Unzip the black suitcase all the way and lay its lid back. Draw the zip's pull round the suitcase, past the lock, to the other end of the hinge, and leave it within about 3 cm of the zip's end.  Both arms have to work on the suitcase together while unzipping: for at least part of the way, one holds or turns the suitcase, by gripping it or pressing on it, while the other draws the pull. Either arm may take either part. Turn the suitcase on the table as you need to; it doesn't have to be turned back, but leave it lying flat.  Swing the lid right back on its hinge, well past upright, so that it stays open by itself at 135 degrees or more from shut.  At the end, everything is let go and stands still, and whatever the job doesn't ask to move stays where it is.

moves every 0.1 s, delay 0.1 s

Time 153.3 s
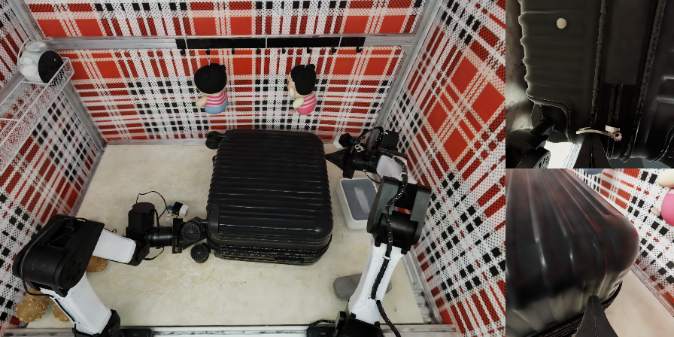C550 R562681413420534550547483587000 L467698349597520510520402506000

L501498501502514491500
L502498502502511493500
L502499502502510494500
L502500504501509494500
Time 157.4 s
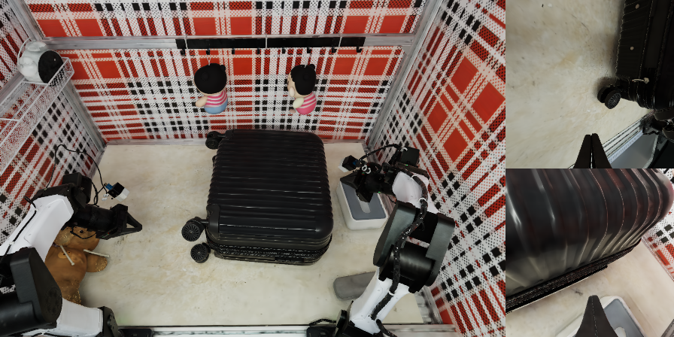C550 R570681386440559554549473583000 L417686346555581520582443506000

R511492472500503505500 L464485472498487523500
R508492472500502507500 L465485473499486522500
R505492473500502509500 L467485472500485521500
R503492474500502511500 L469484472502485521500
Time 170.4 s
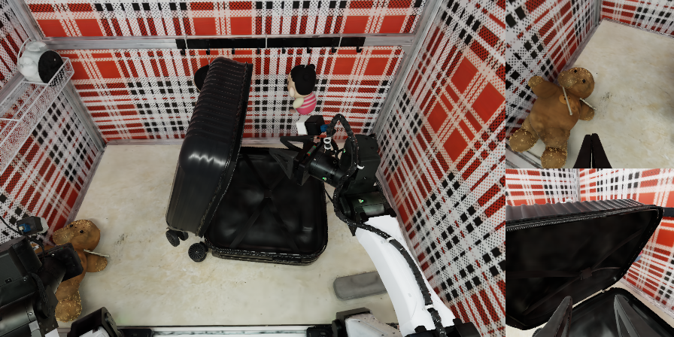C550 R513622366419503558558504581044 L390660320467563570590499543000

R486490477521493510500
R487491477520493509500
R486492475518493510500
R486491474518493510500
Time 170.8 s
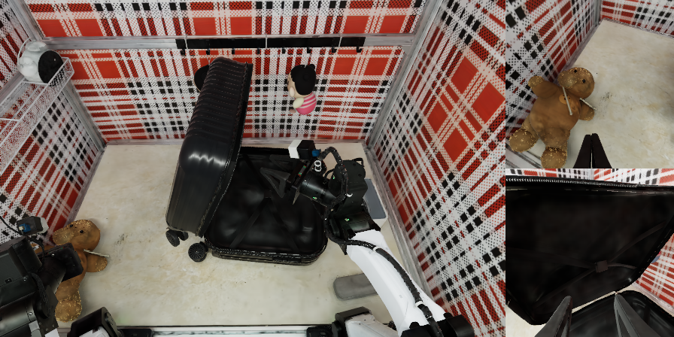C550 R508630362415496552552503585044 L390660320467563570590499543000

R486492473517493511500
R486493472516492511500
R485492471515492512500
R484495471513492512500
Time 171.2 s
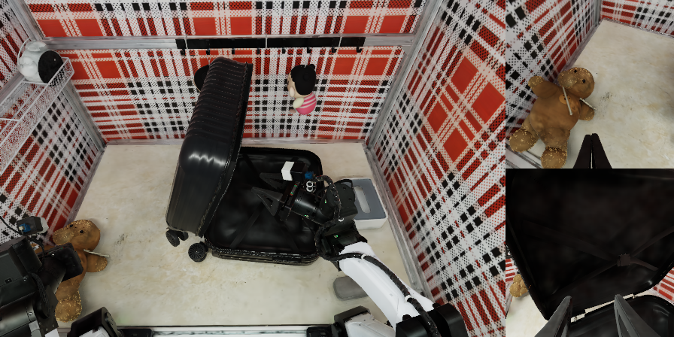C550 R502639353410487541541503591044 L390660320467563570590499543000

R480495470510491512500
R480491472509492513500
R482486477509494513500
R487483482508496512500
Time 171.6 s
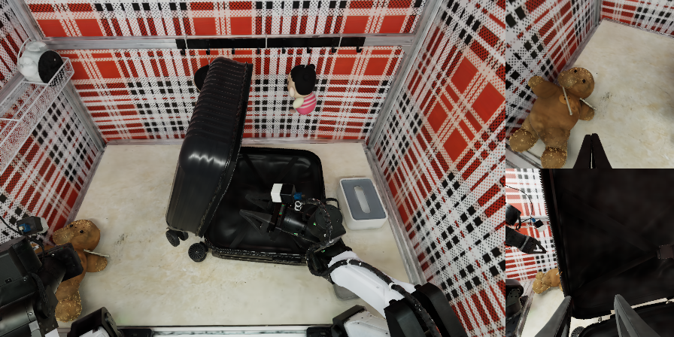C550 R493647342406482528528506596044 L390660320467563570590499543000

R495479491508500511500
R496477493508501510500
R496479495507501509500
R494482494505500508500
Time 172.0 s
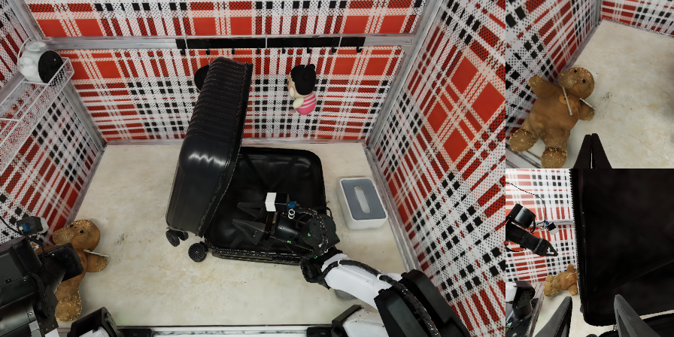C550 R490647338405478523523506597044 L390660320467563570590499543000

R495483496504501508500
R497483497504502508500
R497483498504502507500
R497484498504502507500
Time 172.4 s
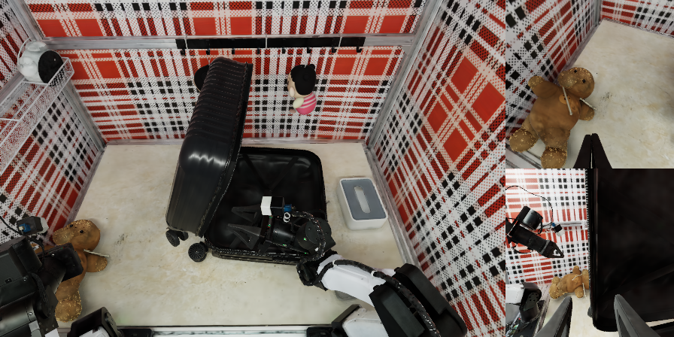C550 R487647336405476521519508598044 L390660320467563570590499543000

R497484498504502507500
R499484500505502507500
R501484502505503507500
R503483504505504506500
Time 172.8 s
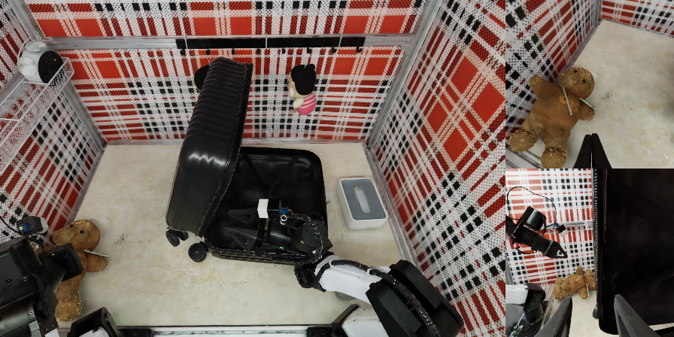C550 R485648335405475519517509598044 L390660320467563570590499543000

R503482503505504506500
R503482503505503506500
R503482503505503506500
R503484502505503505500
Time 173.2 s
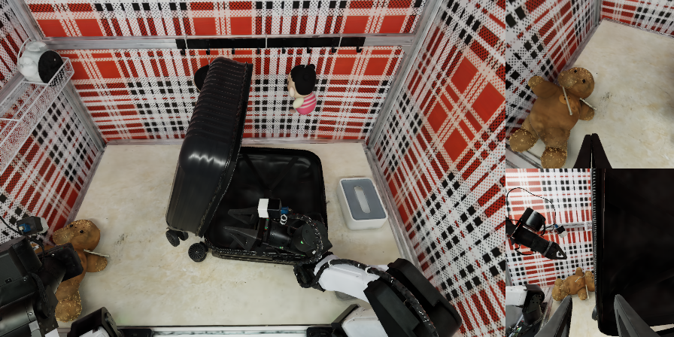C550 R486647335405474520518508598044 L390660320467563570590499543000

R502487502504502504500
R501491502503501502500
R500493501
R499495501
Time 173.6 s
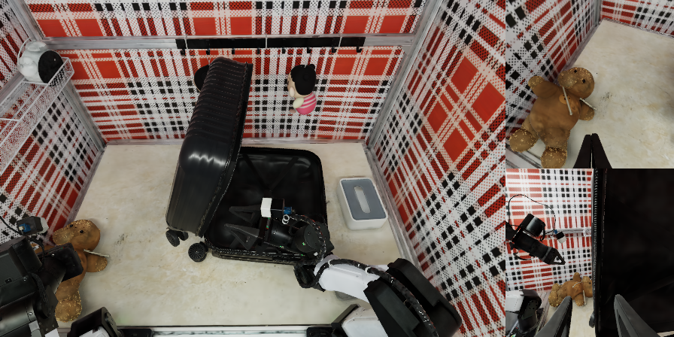C550 R486644335407470521520506598044 L390660320467563570590499543000

R500497501
hold
hold
hold
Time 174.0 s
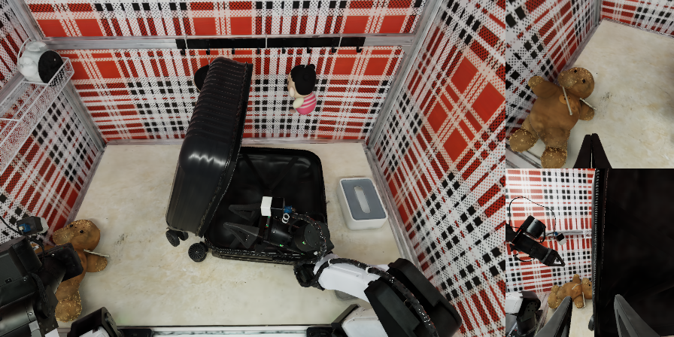C550 R486643335407469520520505598044 L390660320467563570590499543000

R489497503
R480494504
R479495505
R480501507
R482505508497502498500
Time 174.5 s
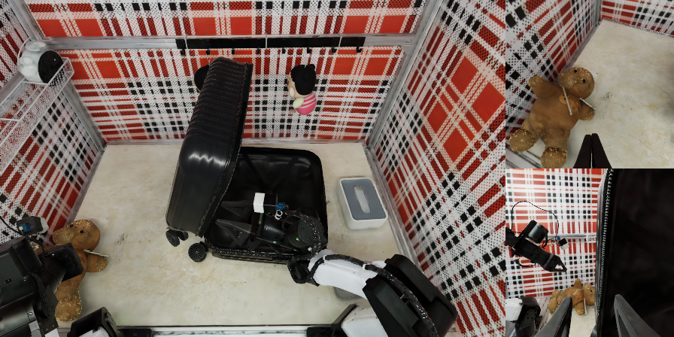C550 R481639335407468518518504598044 L390660320467563570590499543000

R482504507497502498500
R484503506498502498500
R488503506498502498500
R489504506498502498500
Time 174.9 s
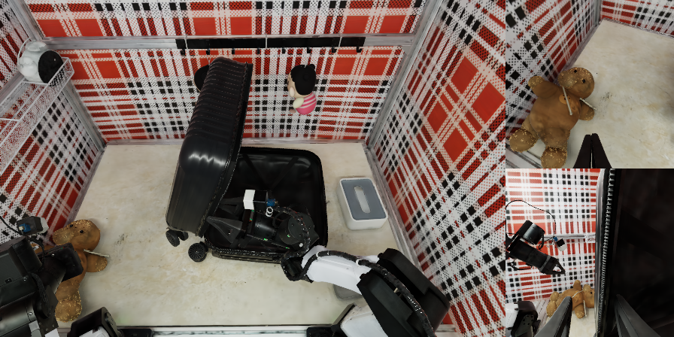C550 R476638337407468519519505598044 L390660320467563570590499543000

R489505505498502498500
R488505505
R489505504
R492505504
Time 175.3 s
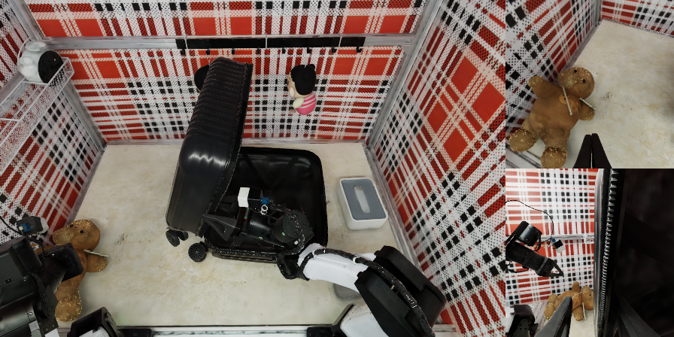C550 R474637338407468520519505598044 L390660320467563570590499543000

R494506503
R496507502
R496507502
R496507501
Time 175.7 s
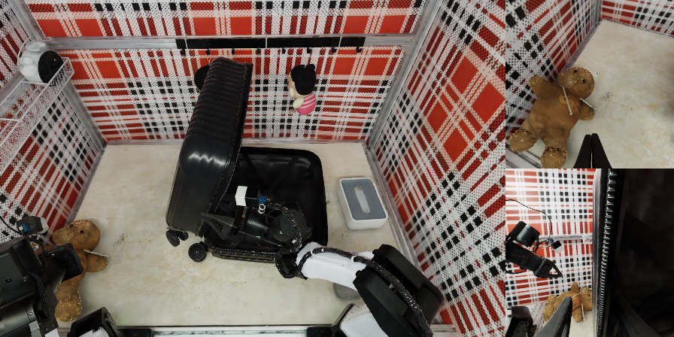C550 R473637338407468521520505598044 L390660320467563570590499543000

R496507501
R497505501
R499503501
hold
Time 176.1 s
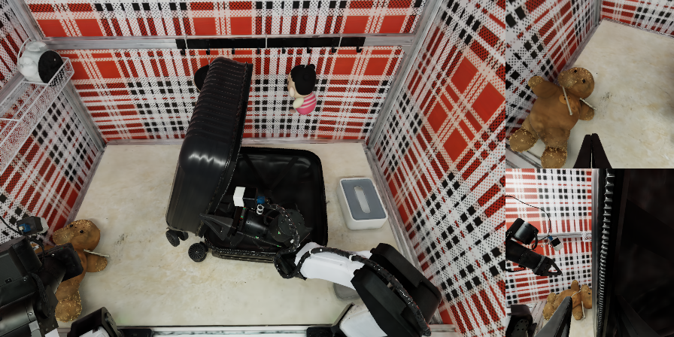C550 R472639338407470521520506598044 L390660320467563570590499543000

hold
R500500500500499500494
R500500500500499500494
R500500500500499500488
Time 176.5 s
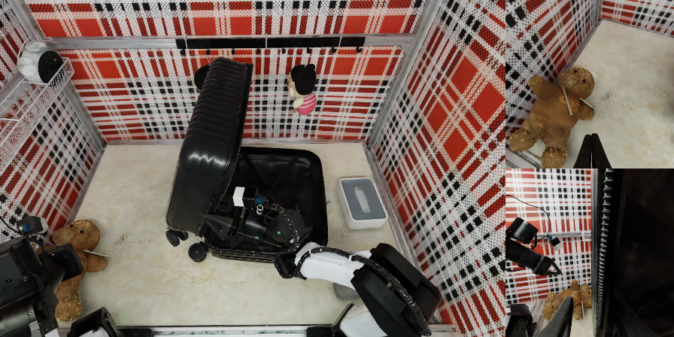C550 R472639339407470521520506598039 L390660320467563570590499543000

R500499499500499500488
R500499499500499500488
R501499499500499500488
R501500499500500500488
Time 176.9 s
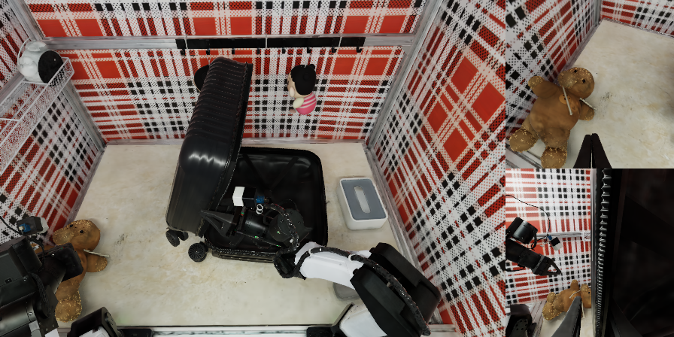C550 R472639339407470522521506598021 L390660320467563570590499543000

R500500498501499500488
R500500496501499500491
R499499494501497500493
R499499493501497500495
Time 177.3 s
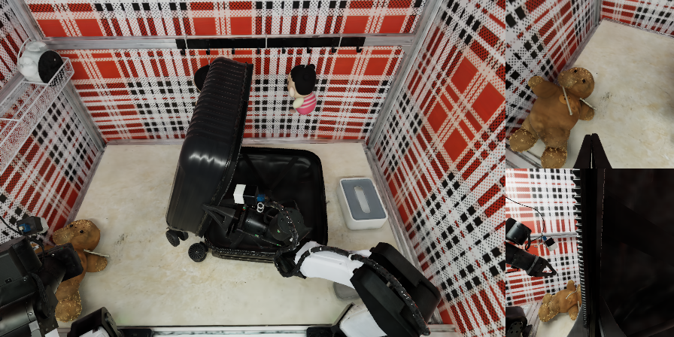C550 R473639341408470525524507597009 L390660320467563570590499543000

R499499493501497500495
R499499493501497500495
R499499493501497500504
R499499493501497500500
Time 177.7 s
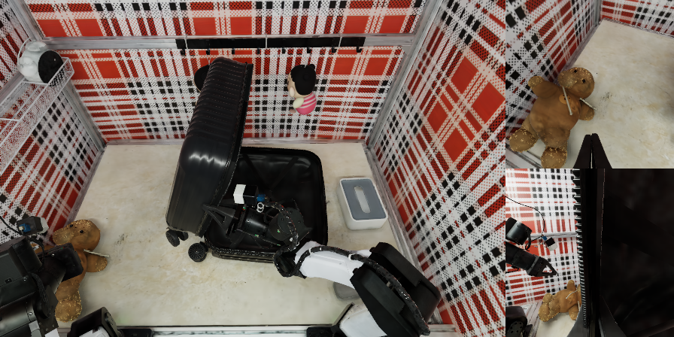C550 R473639341408470524523507597009 L390660320467563570590499543000

R499499493501497500500
R499499493501497500500
R499499493501497500500
R499499493501497500500
R499499493501497500500
R499499493501497500500
R484497493503492497500
R469495493504487494500
R468495493504487494500
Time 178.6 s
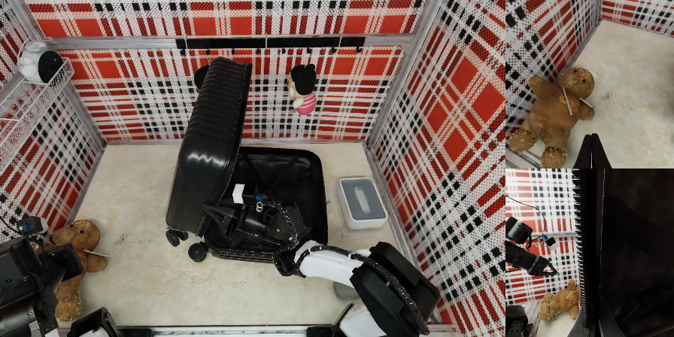C550 R470638341406472520519505598007 L390660320467563570590499543000

R463498494502489492500
R461500495501492490504
R466501495500493492500
R463505495500495489500
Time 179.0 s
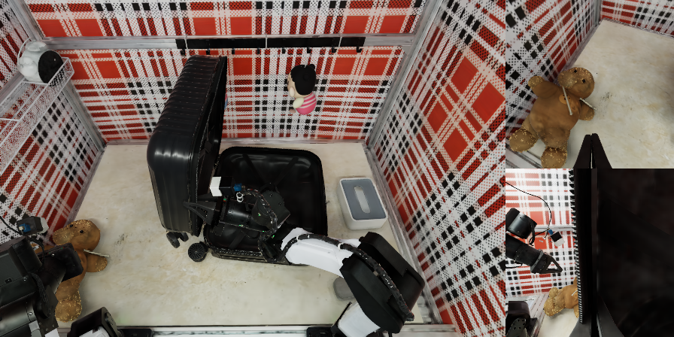C550 R458637342403480512512502599006 L390660320467563570590499543000

R461507495499496488500
R466508495499497489500
R463511495499497487500
R462514495498497485500
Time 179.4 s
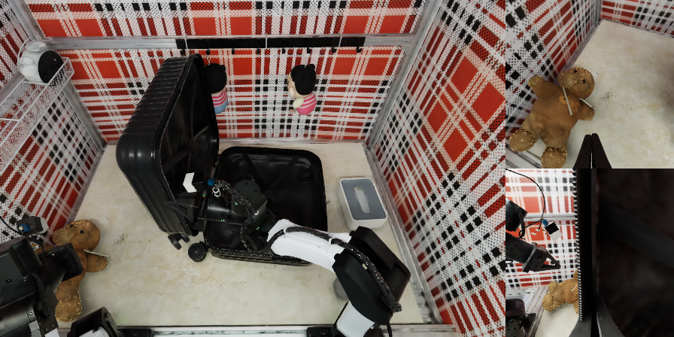C550 R448638343401490512512501599007 L390660320467563570590499543000

R467513495498497487500
R465517495498497486500
R464519495498497484500
R469518494498497486500
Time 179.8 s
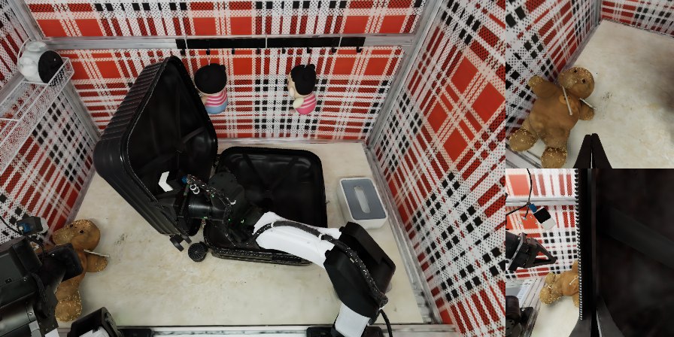C550 R437642344401505512512500599007 L390660320467563570590499543000

R468521494498497485500
R468523494498497484500
R473520494498497486500
R471524494498497486500
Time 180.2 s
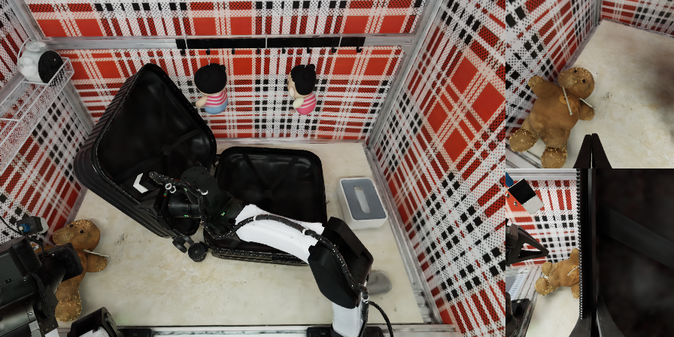C550 R427648345403521512512500599007 L390660320467563570590499543000

R471526494498497486500
R476522494498497488500
R475526494498497489500
R475527493498497489500
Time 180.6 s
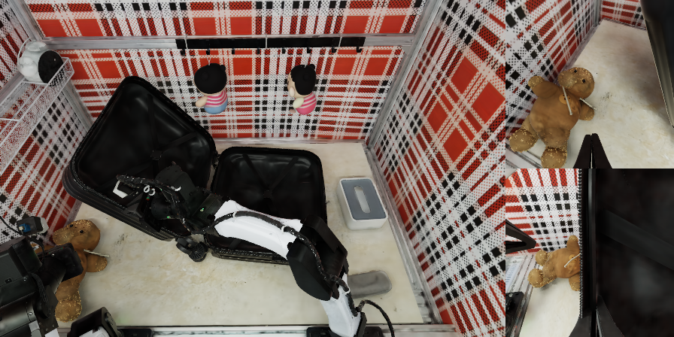C550 R419655345406533512512499599006 L390660320467563570590499543000

R480523493498497491500
R480528493498497491500
R483526492498497492500
R485525492497497492500
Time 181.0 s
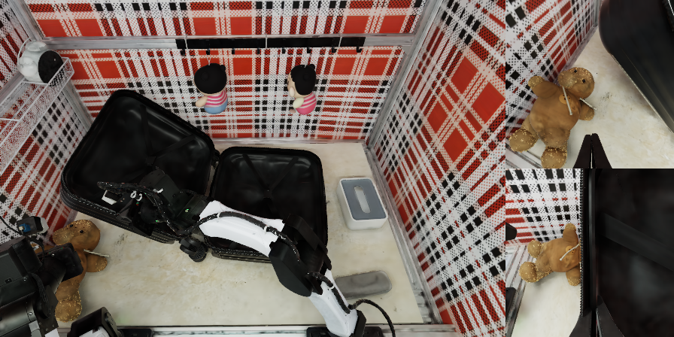C550 R412664346410543512512498599006 L390660320467563570590499543000

R487524492497497493500
R490521491497497494500
R493517491497496495500
R494514491496497496500
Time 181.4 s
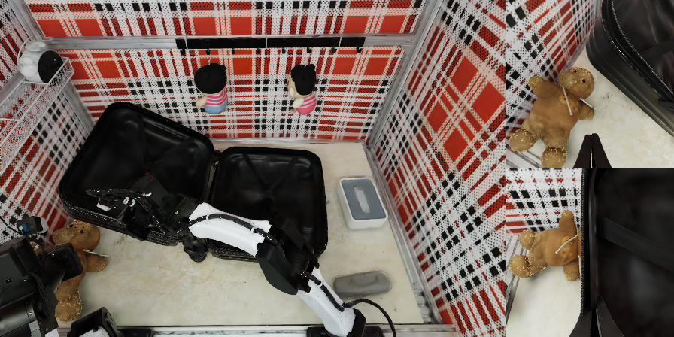C550 R409670346413548512512497599006 L390660320467563570590499543000

R495512491496497497500
R497507492496497498500
R497506492496497498500
R497505492496497498500
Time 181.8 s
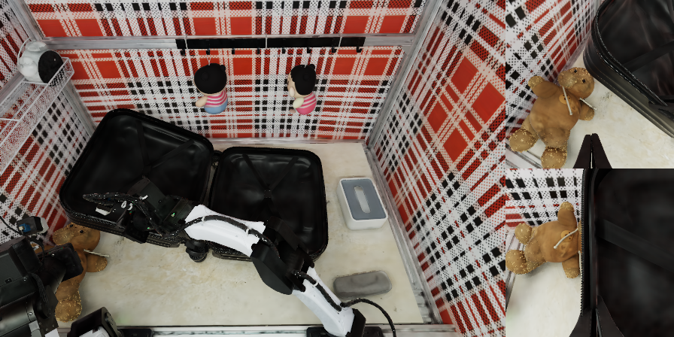C550 R408675345415552512511497599006 L390660320467563570590499543000

R497506493496497498500
R497506493496498499500
R497505493496498499500
R497505493496498499500
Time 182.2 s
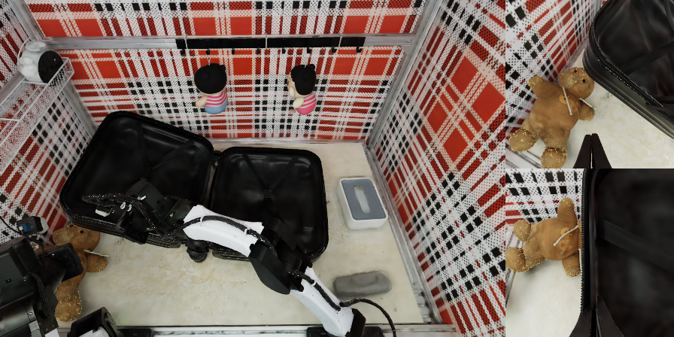C550 R407676345416553511511497599006 L390660320467563570590499543000

R497505493496498499500
R497505493496498499500
R497505493496498500500
R497505493496498500500
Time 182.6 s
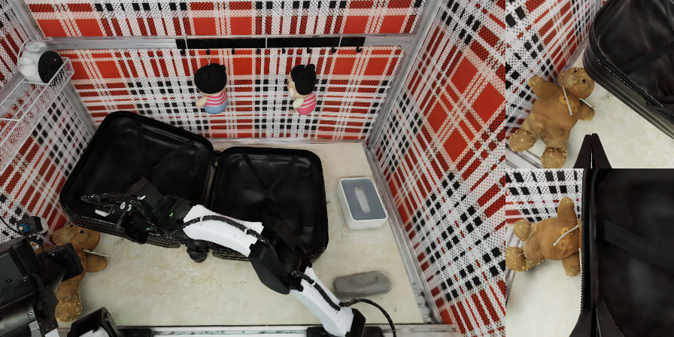C550 R407676345416553511511497599006 L390660320467563570590499543000

R497505493496498500500
R497505493497498500500
R497505493497498500500
R499503496498499500530
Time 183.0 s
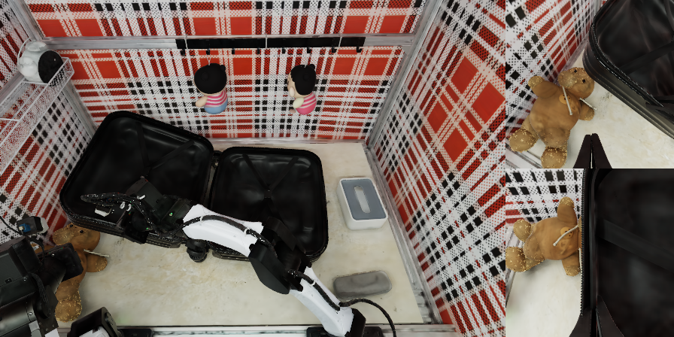C550 R407676346416553511511497599006 L390660320467563570590499543000

R501502499500500499530
R502501503502501499519
R504498511505504499500
R514484511506504499500
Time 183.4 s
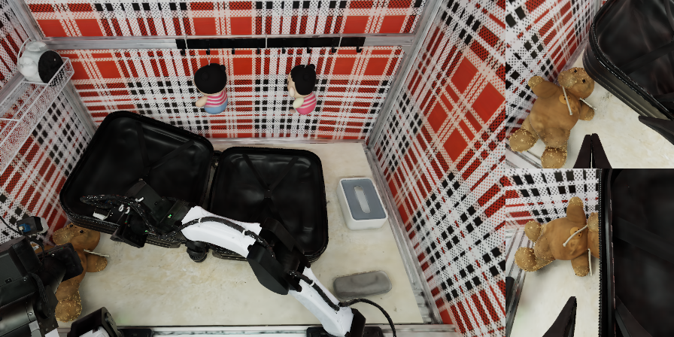C550 R406677342415553505508503600036 L390660320467563570590499543000

R523469510506504499500
R532456509506503499500
R541443509506503499500
R546433509507503500500
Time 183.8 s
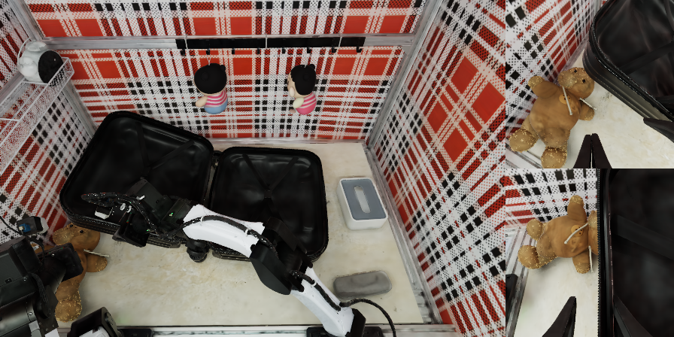C550 R410673341417555504508505600036 L390660320467563570590499543000

R547433510508504501500
R548440510508504499500
R549449512508505498500
R539469515508505496500
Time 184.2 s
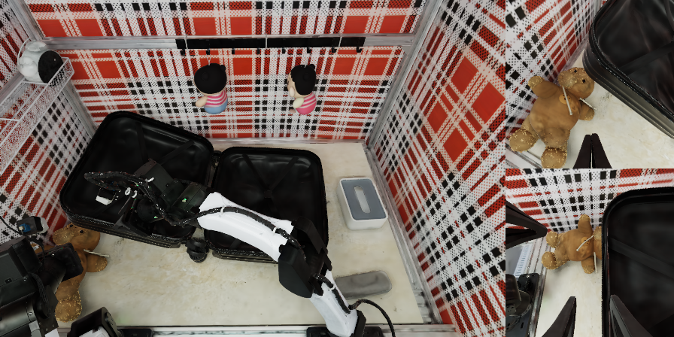C550 R420653339414552502506505600036 L390660320467563570590499543000

R529480516508505497500
R520487515509505497500
R516488516509505498500
R515486517510505499500
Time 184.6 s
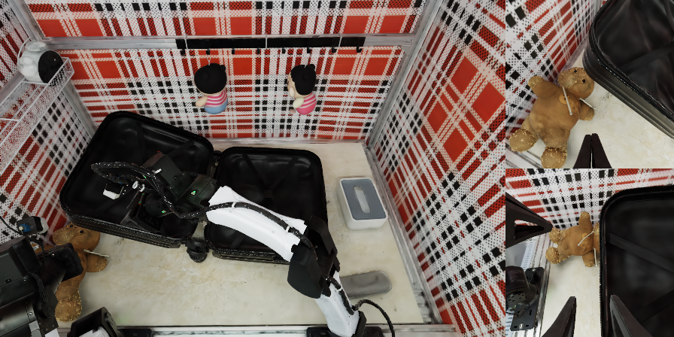C550 R423652339416554502506507600036 L390660320467563570590499543000

R514484518511505500500
R512483516510505501500
R510485513508505501500
R506491509505504500500
